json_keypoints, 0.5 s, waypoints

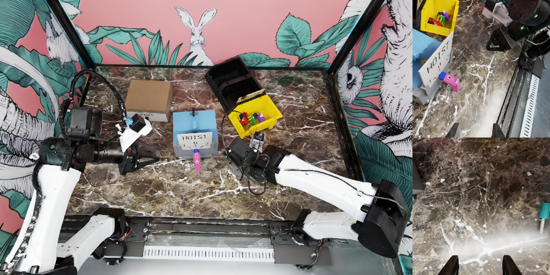R 194 -122 109, 37 1 -93, -24 -96 -11, 37. L 167 160 268, 19 -81 -55, -86 -41 30, 29. Camera -97 6 875, 47 1 -88, 2 -100 0
{"right": {"points": [150.2, -123.6, 220.6, 201.4, -94.5, 112.1, 187.4, -149.8, 105.9]}, "left": {"points": [143.7, 257.5, 335.0, 145.5, 150.2, 275.8, 187.9, 170.5, 260.9]}}

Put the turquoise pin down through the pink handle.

{"right": {"points": [257.5, -234.4, 196.0, 234.3, -191.9, 82.5, 215.3, -246.4, 80.6]}, "left": {"points": [143.7, 257.5, 334.9, 145.4, 150.1, 275.8, 188.0, 170.5, 260.8]}}
